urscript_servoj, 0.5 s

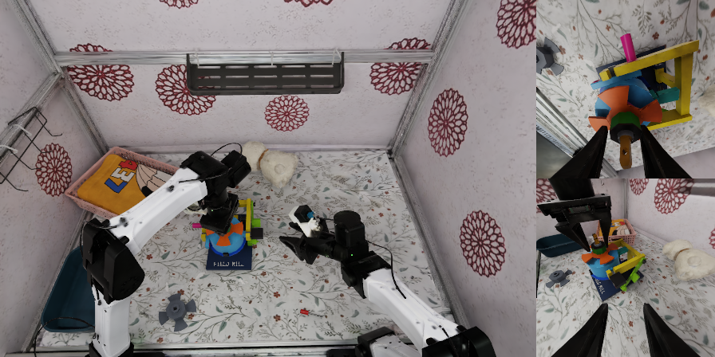R joints 17 62 29 6 -35 -16, 280 -116 185, 53 76 -37, 82 -57 1, 44. L joints -39 116 114 -85 -1 -111, 310 59 182, 8 -2 -100, 95 -31 8, 41. Camera -136 -55 900, 65 -1 -76, -2 -100 0
servoj([0.2970, 1.0859, 0.5051, 0.1111, -0.6120, -0.2756]) # right
rq_move(126) # right
servoj([-0.6840, 2.0271, 1.9920, -1.4783, -0.0240, -1.9397]) # left
rq_move(135) # left

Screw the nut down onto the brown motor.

rq_move(125) # right
servoj([-0.6840, 2.0271, 1.9920, -1.4700, -0.0284, -1.9395]) # left
rq_move(165) # left
